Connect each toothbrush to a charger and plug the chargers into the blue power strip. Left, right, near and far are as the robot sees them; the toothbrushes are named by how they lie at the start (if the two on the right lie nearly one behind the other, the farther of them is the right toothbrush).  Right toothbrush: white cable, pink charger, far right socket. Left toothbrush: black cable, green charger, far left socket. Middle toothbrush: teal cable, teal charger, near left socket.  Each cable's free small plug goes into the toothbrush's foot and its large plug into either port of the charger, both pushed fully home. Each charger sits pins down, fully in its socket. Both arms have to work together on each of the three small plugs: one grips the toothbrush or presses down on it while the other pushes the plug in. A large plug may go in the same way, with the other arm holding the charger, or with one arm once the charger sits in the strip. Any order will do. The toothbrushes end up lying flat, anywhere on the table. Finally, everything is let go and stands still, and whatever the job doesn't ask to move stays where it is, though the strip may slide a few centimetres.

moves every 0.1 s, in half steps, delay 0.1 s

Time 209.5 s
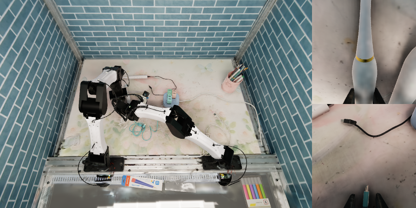C561 R485734380524566571587517454026 L447730379504599485596500528023

R502510496496500501474 L502512499
R499510496496500501491 L502512499
R499508496 L502512499
R499508496 L502512499
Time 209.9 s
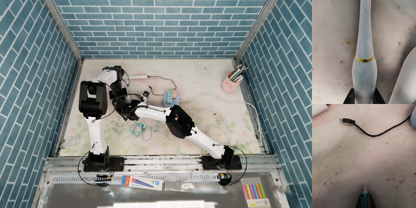C561 R485735380524566571587517454004 L447730379504599485596500528023

R499508496 L502512499
R499508496 L502512499
R499508496 L502512499
R499508496 L502512499
R499508496 L502512499
R499508496 L502512499
R499508496 L502512499
R499508496 L502512499
R499508496 L502512499
R499508496 L502512499
R499508496 L502512499
R499508496 L502512499
R499508496 L502512499
R499508496 L502512499
R499488496 L502494499
R499470496 L502474499
R496458481497492500497 L516460501499504496490
R490446465500484500497 L532446504503508493490
R485436444502472499497 L556434509505514486490
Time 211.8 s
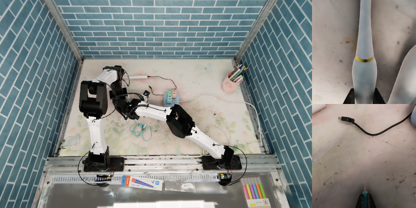C561 R486735379523569568587517454004 L448729379504599484596501526023

R478422435506464501497 L573426512509518481490
R466418446511466505497 L566432509508514480490
R454406449516464508497 L567432508508514480490
R452398453519462513497 L570426509509514479490
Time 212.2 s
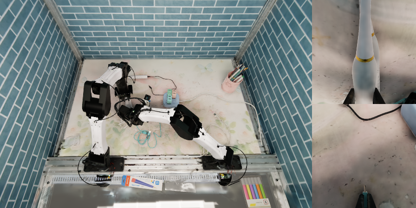C561 R487734368516573566593510466004 L458724381508599486598495517023

R462402461520468510496 L564430510509514479490
R459400460521466512496 L566430509509514479490
R455402466522468514496 L562434504508514480490
R465408466520470510496 L558436505509512481490
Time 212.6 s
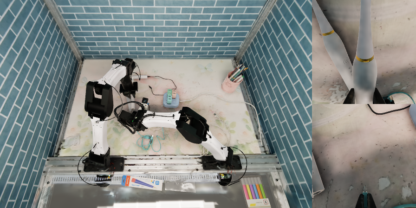C561 R484728360504573568598512482004 L467718383514598489599487509023

R467412475520478510496 L548446505507510483490
R466414483521480512496 L540452504506508484490
R472418488520482510496 L532456504505506486490
R476422490520484510496 L531458505505504486490
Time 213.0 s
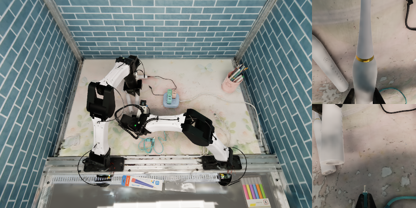C561 R482725355495572569599513493004 L474713384519598492598481502023

R476424495520488510496 L526464501503504488490
R479426505518494512496 L520468500503502490490
R481430514517496510496 L513470501501500492490
R484432519517498510496 L510470503503500493490
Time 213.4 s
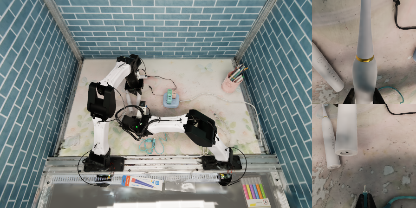C561 R481723354491572569599513499004 L476712384520598492598479500023

R485432523517500510496 L510470503503500493490
R486430525518500512496 L508470501503500493490
R488432524518502512496 L508476501503500493490
R486432522518502512496 L504482499
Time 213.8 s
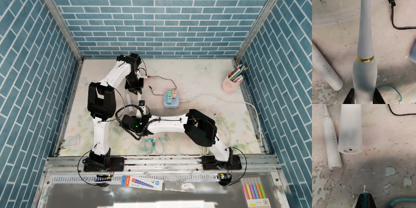C561 R480723355490572569599513501004 L477710385522597492598478500023

R487432517517502510496 L502486499
R486432515517502510496 L501488502
R488432514515502511496 L500488503
R488432514515502511496 L500488503
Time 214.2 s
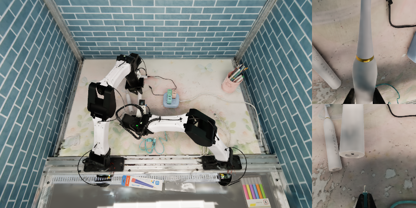C561 R480723355490571569599513501004 L477710384523597491597477500023

R488436514515502511496 L500490503
R488446514516504508496 L500490503
R493466510512504506496 L498490501
R498488504506502501496 L498492501
